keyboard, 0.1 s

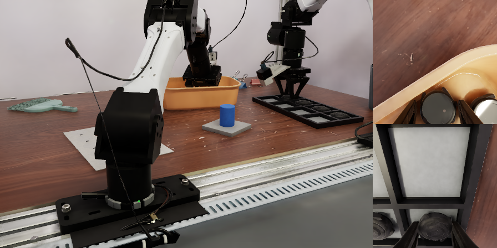R 315 249 1027, 0 100 0, -36 0 93, 38. L 61 248 1039, 19 87 45, 93 -1 -37, 51. Camera 266, 0 32 95, 100 0 0

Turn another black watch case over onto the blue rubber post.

R> a4 r11 s2 i1 j2 x7 L> r5 s1
